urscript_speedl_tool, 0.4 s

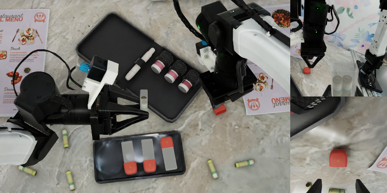R 178 789 296, 7 98 -20, 92 1 39, 42. L -5 671 232, 100 1 -1, 0 -44 -90, 25. Camera 850, 0 93 36, 100 0 0

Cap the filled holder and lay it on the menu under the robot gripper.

speedl(in_tool([0.017, -0.001, 0.052, 0.00, 0.00, 0.04]), a=5) # right
rq_move(138) # right
speedl(in_tool([0.000, 0.000, 0.000, 0.00, 0.00, 0.00]), a=5) # left
rq_move(255) # left
